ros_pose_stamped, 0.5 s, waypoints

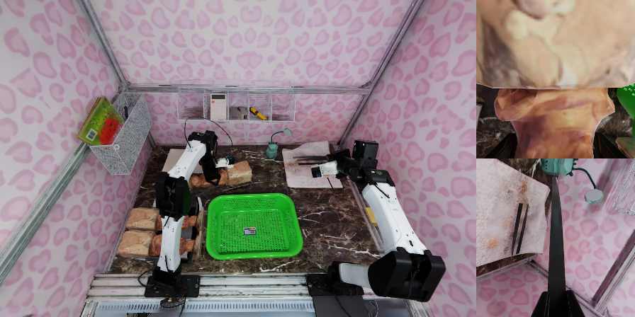R 396 -316 276, 81 11 -58, 52 31 79, 15. L 417 165 118, -4 -16 -99, -95 -30 9, 69. Camera -119 52 889, 65 0 -76, -1 -100 -1
right_pose: {position: {x: 0.3963, y: -0.3157, z: 0.2760}, orientation: {x: 0.499, y: 0.734, z: 0.308, w: 0.342}}
right_gripper: {position: 0.0147}
left_pose: {position: {x: 0.4169, y: 0.1650, z: 0.1181}, orientation: {x: 0.806, y: -0.586, z: 0.030, w: 0.078}}
left_gripper: {position: 0.0688}

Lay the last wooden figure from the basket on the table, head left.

right_pose: {position: {x: 0.3963, y: -0.3162, z: 0.2762}, orientation: {x: 0.498, y: 0.734, z: 0.308, w: 0.344}}
right_gripper: {position: 0.0000}
left_pose: {position: {x: 0.4471, y: 0.1798, z: 0.0881}, orientation: {x: 0.690, y: -0.710, z: 0.094, w: 0.103}}
left_gripper: {position: 0.0277}
